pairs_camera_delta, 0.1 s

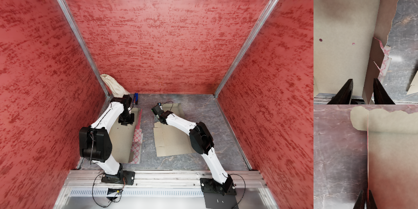R 27 104 903, -5 4 100, 99 -10 6, 2. L -201 143 755, 0 64 77, 99 -8 7, 30. Camera 800, 1 -63 -77

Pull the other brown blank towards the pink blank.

R: position x=-3 y=+0 z=-2 rotation rx=+0.0 ry=+1.0 rz=+0.4 grip=-2 | L: rotation rx=-0.1 ry=+0.1 rz=+0.0 grip=+1
